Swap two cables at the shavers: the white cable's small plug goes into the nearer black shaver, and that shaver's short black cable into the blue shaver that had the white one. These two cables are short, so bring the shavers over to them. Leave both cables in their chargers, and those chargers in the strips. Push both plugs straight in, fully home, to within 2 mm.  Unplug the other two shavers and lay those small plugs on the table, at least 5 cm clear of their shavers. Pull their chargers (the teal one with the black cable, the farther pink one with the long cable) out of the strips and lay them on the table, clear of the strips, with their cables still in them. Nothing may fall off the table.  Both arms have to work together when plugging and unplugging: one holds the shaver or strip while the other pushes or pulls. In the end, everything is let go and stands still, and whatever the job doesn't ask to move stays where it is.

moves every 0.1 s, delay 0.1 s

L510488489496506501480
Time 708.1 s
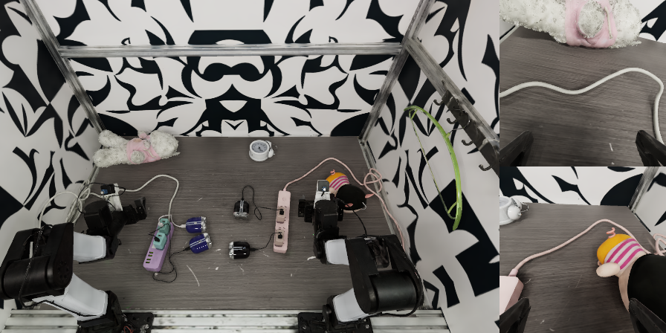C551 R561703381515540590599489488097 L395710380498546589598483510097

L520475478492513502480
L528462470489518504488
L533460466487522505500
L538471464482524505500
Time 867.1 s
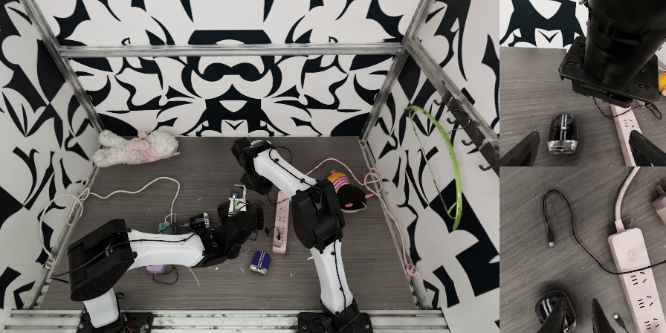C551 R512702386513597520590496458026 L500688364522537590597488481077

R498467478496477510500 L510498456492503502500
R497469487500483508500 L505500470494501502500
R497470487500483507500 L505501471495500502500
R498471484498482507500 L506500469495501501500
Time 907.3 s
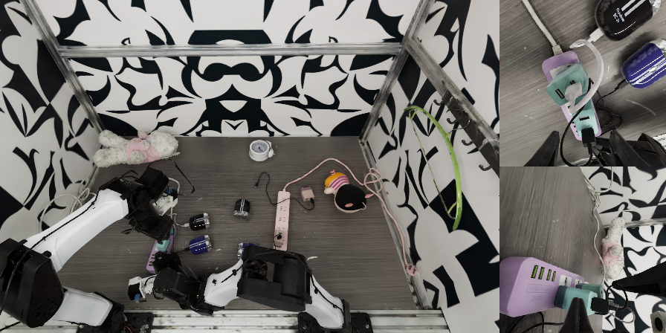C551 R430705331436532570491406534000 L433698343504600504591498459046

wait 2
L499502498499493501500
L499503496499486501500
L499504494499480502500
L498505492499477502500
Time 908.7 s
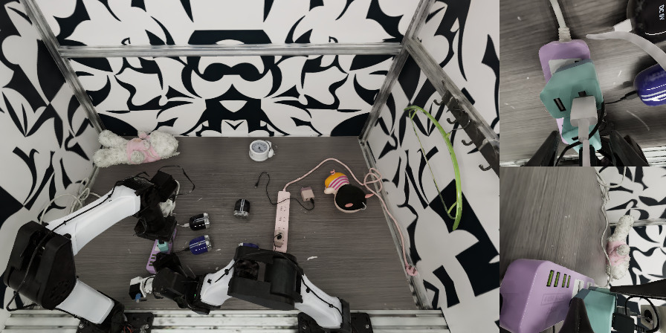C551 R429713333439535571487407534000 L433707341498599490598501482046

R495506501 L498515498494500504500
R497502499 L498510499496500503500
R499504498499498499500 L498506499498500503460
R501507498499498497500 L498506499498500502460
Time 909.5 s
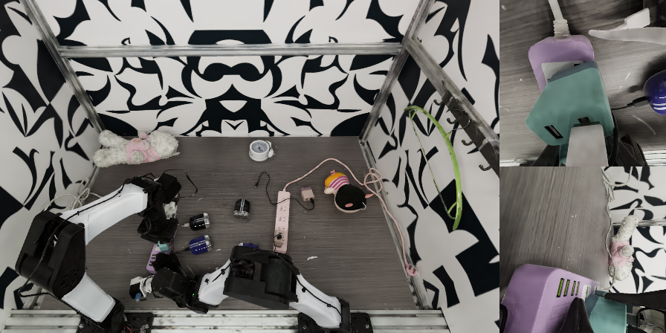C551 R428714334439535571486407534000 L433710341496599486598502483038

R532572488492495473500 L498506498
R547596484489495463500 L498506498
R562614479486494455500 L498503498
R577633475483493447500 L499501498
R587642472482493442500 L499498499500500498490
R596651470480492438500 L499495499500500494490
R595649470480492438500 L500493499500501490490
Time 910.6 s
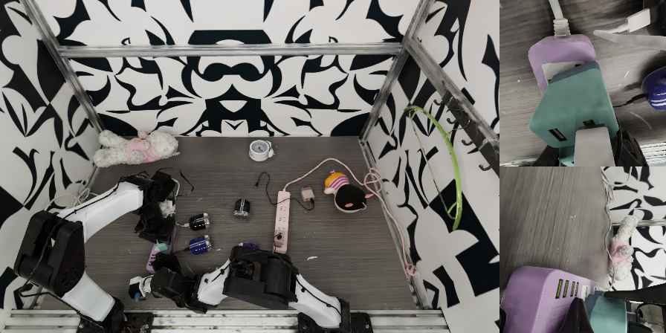C551 R427714334439535571486407534000 L431709341505598483598493483038

R597650469480493438500 L507487499502502488490
R598650469480493438500 L508486499503502493490
R598650469480493438500 L509485498504502497490
R575623476484494450500 L506474498503502503490
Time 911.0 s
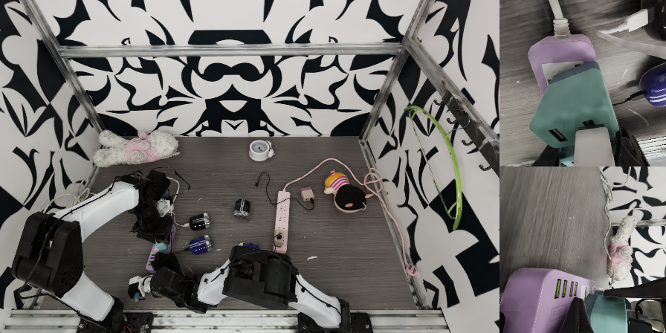C551 R427714334439535571486407534000 L431709341507598483598490483038

R551596482488495463500 L502463497501501508490
R534567488492496475500 L501464498501500507490
R516537493495497487500 L500469497501499506490
R509520496497498493500 L497485492500498505490
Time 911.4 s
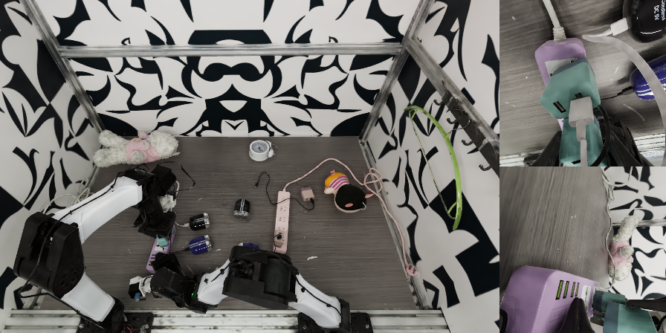C551 R427715334439535571486407534000 L433702344501599486598497481038

R502501498499499500500 L495491488498499504490
R503503498 L496492491
R503504498 L497492494
R502504498 L498492494
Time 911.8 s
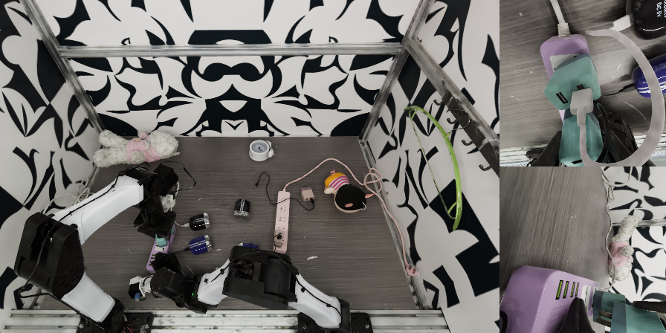C551 R427715334439535571486407534000 L432702342497599484598500482038

R502504497 L498492495
R502504497 L499493497
R502504498 L500495499
R503504498 L501497500
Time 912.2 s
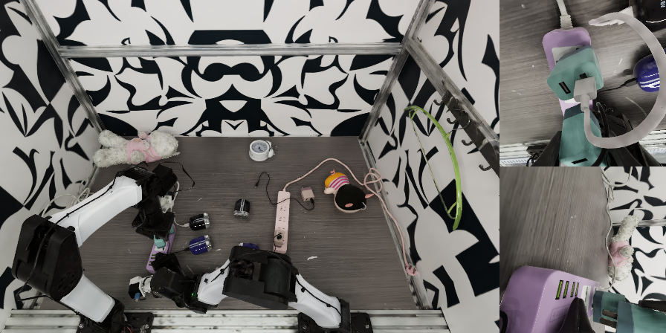C551 R427715334439535571486407534000 L432700341497599484598500482038

R503504498
R503504498
R503504498
R503504499
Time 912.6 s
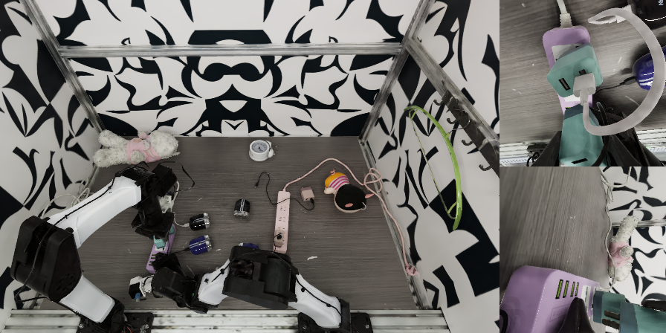C551 R427714334438535571487407534000 L432700340497599484598500482038

R502504499
R502504499
R502504499
R501498500500500500500 L495497502502497499490
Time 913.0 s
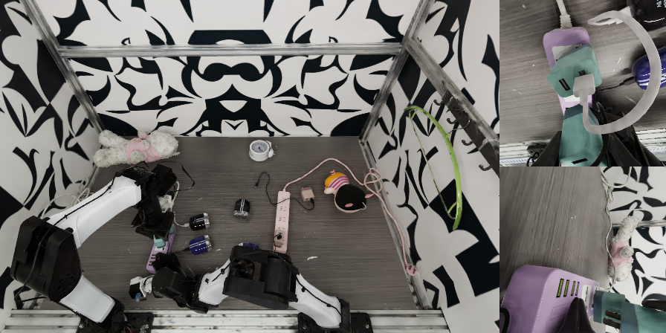C551 R428714334438535570486407534000 L432700341497599484598500482038

R499491501501500503500 L489493502503495499490
R500481500501500505500 L482488503506491498490
R501470499502500507500 L476485503507488497490
R502459497502500509500 L473486502507487498490
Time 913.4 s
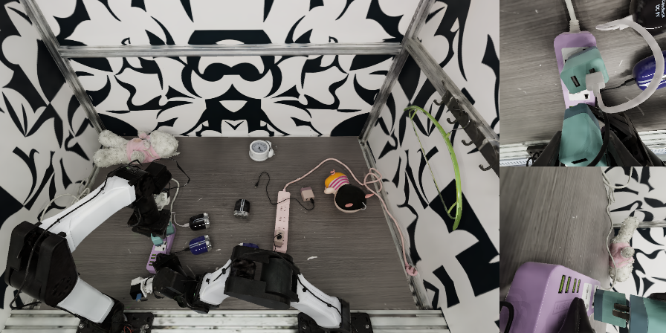C551 R429714333438537569484408535000 L428696342500600491599499488038

R500448495503500512500 L472488500506488498490
R501441492503499514500 L479489505511493499490
R503440489503498515500 L484489510516498501490
R506447489499496515500 L489489517521502502490
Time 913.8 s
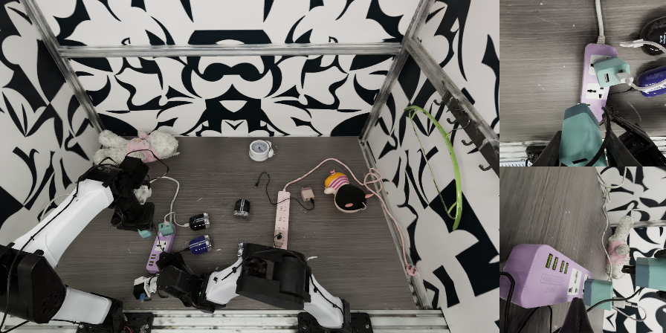C551 R433706331436535568486407535000 L421690343503600502600497499038

R506452491495495514500 L491488524524503502490
R505459498491494514500 L491490528525504502490
R503463504488494514500 L491491531526505502490
R503468509487494513540 L490493533528505502490
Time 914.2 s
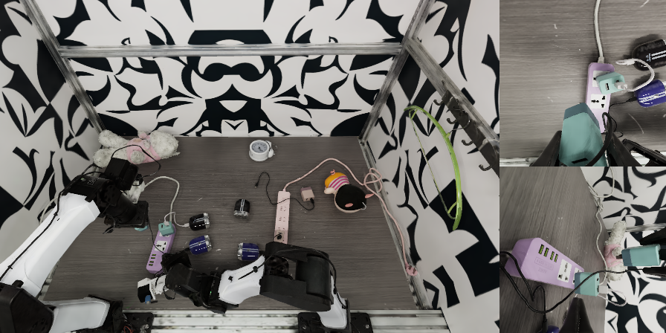C551 R438699328430537561488410542000 L419685347503597525600498496038

R504472509486493513540 L490494535529505502490
R503475506486492512540 L491494537530506502490
R502475505486491513538 L492492539531506502490
R501476505486491513530 L492490541532506501490
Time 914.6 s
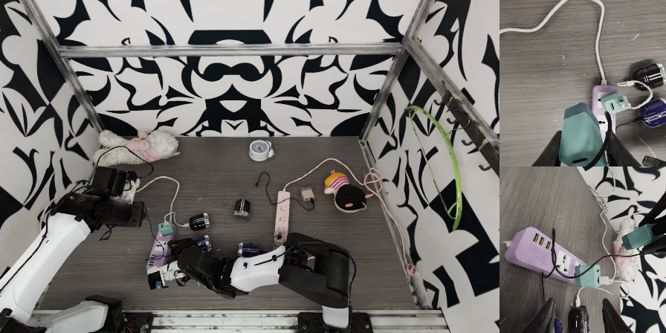C551 R443698332426544551489418556064 L416684353504588547600500493038

R501477505486491513512 L493488542533506501490
R501478504486491513500 L494485542534507500490
R500478504487491513500 L495483542535507500490
R501478504487491513500 L496482542536508499490
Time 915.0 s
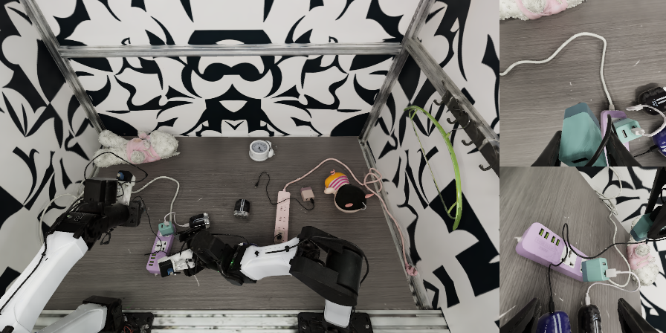C551 R447699334421549538489428569076 L413685360505575566600502490038

R500477505488490513500 L497480542537508499490
R501477505488490514500 L497480541538509499490
R500477505488490514500 L498478540539509499490
R501478504488490513500 L497481539540509499490
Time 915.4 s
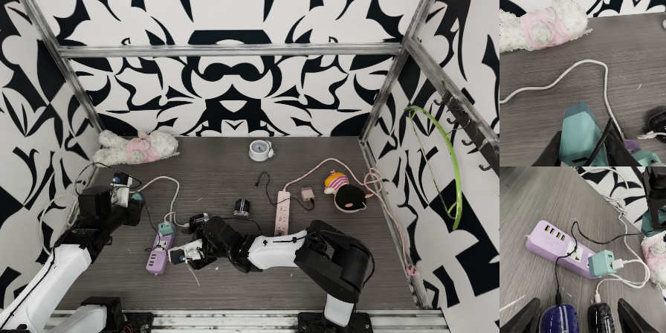C551 R452700337417550524487441580076 L411688367510556582599502487038

R500477504489489513500 L497486539540510499490
R500479505489489513500 L498496533534509500490
R500482505490490513500 L500500527530508501490
R497484503493492511500 L502489520526507502490
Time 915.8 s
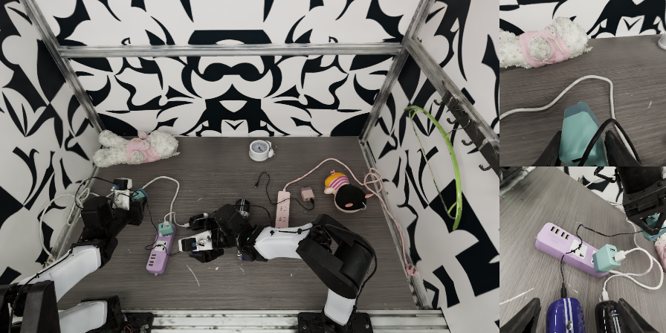C551 R455699339413547510485453587076 L409698375516542590599499483038

R498490504493491510500 L502490514522505502490
R499495506492491510500 L501494510518504502490
R502499509490490510500 L500511506511503502490
R502498511490491511500 L499522502506502501490
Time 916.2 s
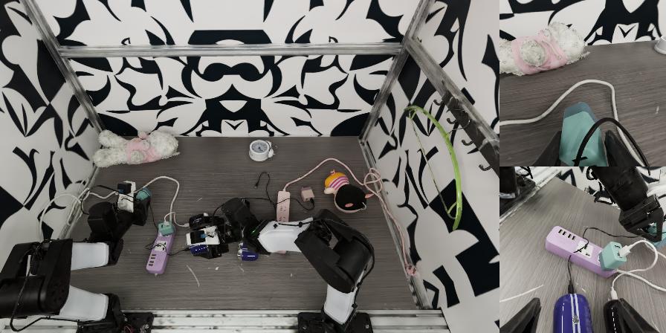C551 R459702340411545499481466592076 L410704378519536592598500480038

R496491508495492511500 L499509502507502502490
R493488508497492511500 L499505502508502502490
R492487509499492511500 L499502502508502502490
R493488511500493511500 L499508501506502501490
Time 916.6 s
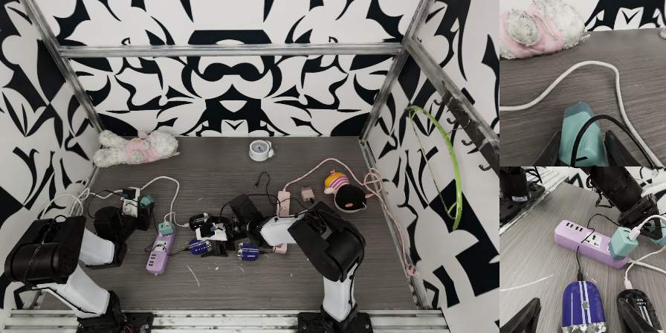C551 R462706340410542488477478595076 L410712379519538591598499480038

R494489512501495510500 L499507500505501501490
R492491511502496508500 L499500501506501501490
R490492510504497507500 L499495501507501502490
R489494511504498507500 L499497500505501502490
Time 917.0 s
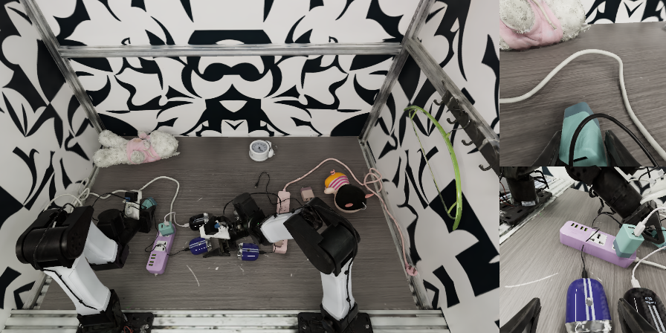C551 R463708340410539482474483595076 L410716379519539590598498480038

R490495511505499506500 L499498500504501501490
R490496512505499506500 L499500499504501501490
R490495512505499506500 L499501499503501501490
R489495513505499505500 L499502499
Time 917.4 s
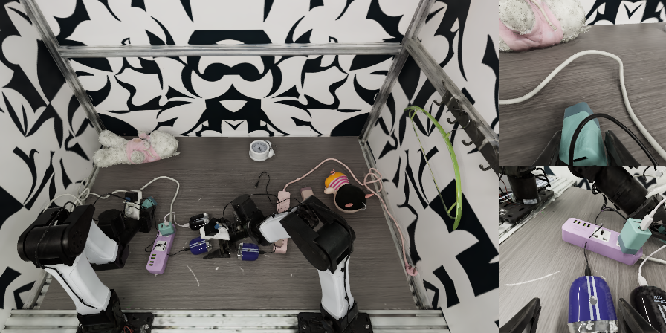C551 R463711339410540481473487595076 L410716379519538591598499480038

R489492513506499506500 L500502498
R489489513507499506500 L500502498
R490489512507499506500 L499502498
R490489512507499506500 L499502498
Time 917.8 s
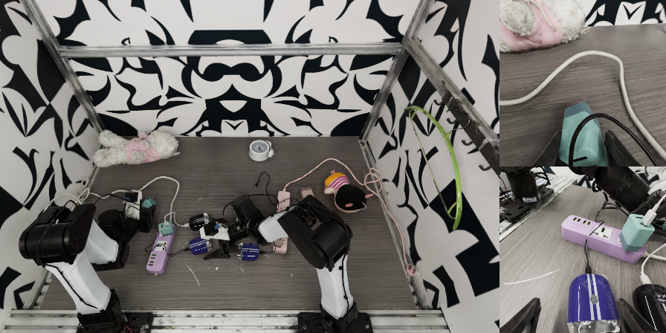C551 R463711340410540480473487596076 L410716379519537591598499480038

R490489512507499506500 L499502498
R490489512507499506500 L499502498
R492490510506499506500 L500502498
R495493507505500504500 L500502497
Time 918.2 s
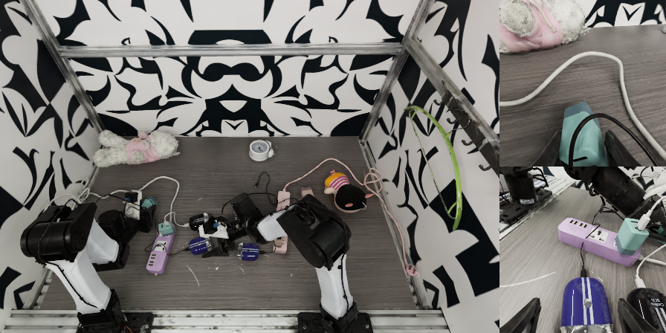C551 R461710342409538481474484595076 L410716379520536591598499479038

R497496503503500503500 L500502497
R499498501 L500502497
L500502497
L500502498
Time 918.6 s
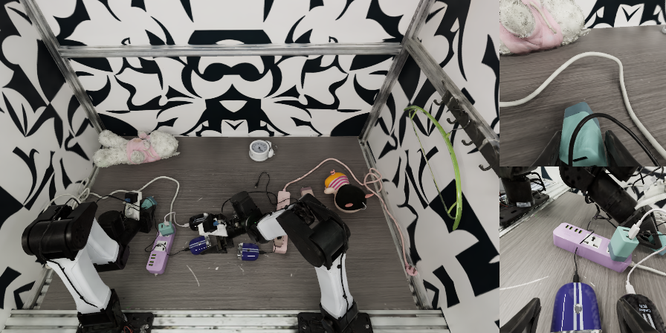C551 R460708343408535482474480594076 L410717379520536591598500479038

L500502498
R501502499
R501502499
R501502499
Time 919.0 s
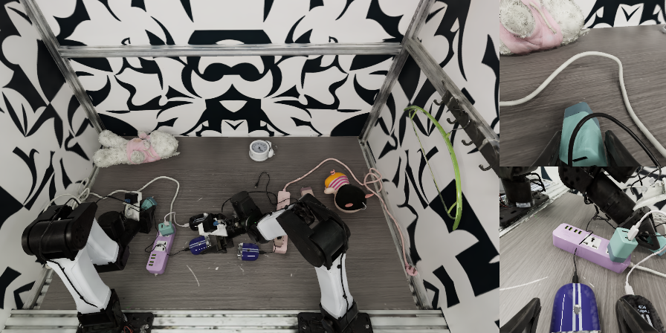C551 R460708343408535482474480594076 L410717379520536591598500479038

R501502499
R501502499
R501502499
R501502499 L500501500499500500520
L500501500499500500520
L500501500499500500518
L500498501
L500495502
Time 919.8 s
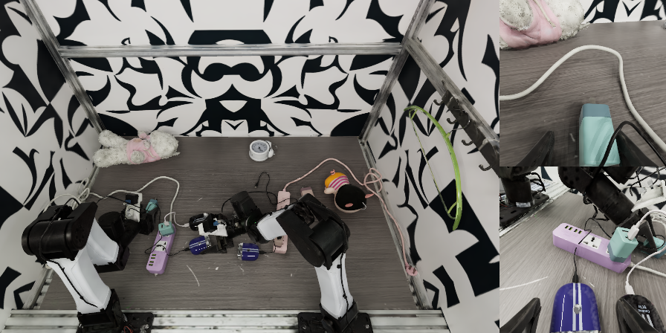C551 R460708343408535482474480594076 L410718378520538590598499479056

L500495503
R499504501494496499493 L500495503
R496506503488493498493 L499495503
R496504504489493499495 L497489491497500501500
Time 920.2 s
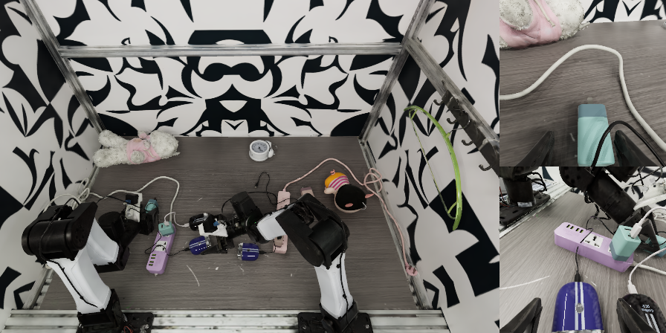C551 R460710343409536478472485595070 L410718378520538590598499479056

R497498502494495500500 L495483480491500503500
R499503497496497499500 L493477468486500504500
R498511498496498498500 L494482460480501504500
R497511500497498498500 L497505462477501502500
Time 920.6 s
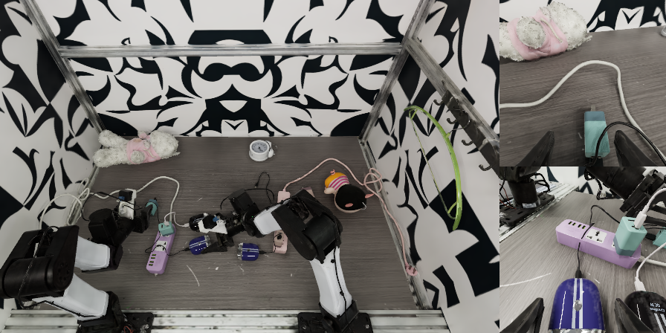C551 R460713344410536474469492595069 L407704373516539591598504481056

R497514501497499498500 L498517459472502501500
R497512501497499499500 L498515458471502500500
R496510502498499499500 L499492468484503502500
R496508502498499500500 L502472479498505503500
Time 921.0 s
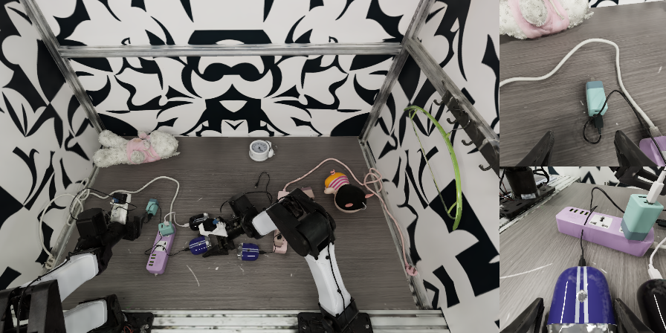C551 R461720343412538471468498595069 L404704363514556582598503480056

R495501503 L505479488502505502500
R495497503 L508475492503507502500
R495497503 L511466495505508503500
R496497503 L510462497507508503500
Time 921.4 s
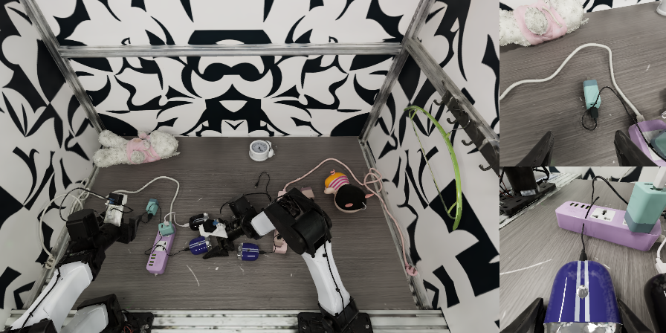C551 R460721343412538470468500595069 L406698360517554582597507476056

R496497504501500501460 L514456496506510503500
R496497504501500501460 L519459493502512502500
R496497503501500501460 L522458491500514502500
R497497502501500500460 L528459487499517503475
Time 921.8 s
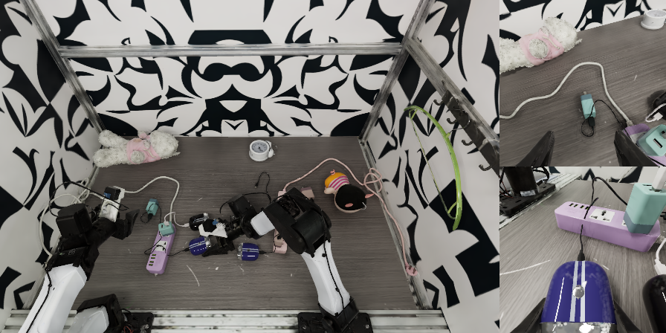C551 R460721343412537470468499595057 L408684360522549584594512468056

R498497502501500500460 L533464484498519504475
R499498502 L532473483497518504486
R499498502 L535483480497519505500
L537490478497521505500
